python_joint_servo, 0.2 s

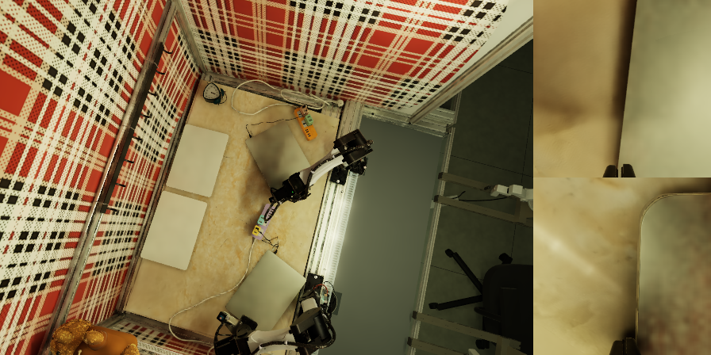R joints 46 94 53 -48 3 3, 189 -117 20, 3 -2 -100, 68 -73 4, 2. L joints 35 93 59 -49 2 52, 248 476 54, 11 4 -99, -29 -95 -7, 2. Camera 253 89 1406, 5 -17 -98, -96 -26 0
right.servo_j([0.810, 1.648, 0.926, -0.839, 0.045, 0.044])
right.gripper.move(0.002)
left.servo_j([0.618, 1.620, 1.035, -0.861, 0.038, 0.905])
left.gripper.move(0.002)

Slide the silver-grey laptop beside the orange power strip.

right.servo_j([0.786, 1.682, 0.934, -0.828, 0.159, 0.047])
right.gripper.move(0.003)
left.servo_j([0.738, 1.631, 1.030, -0.932, 0.033, 1.082])
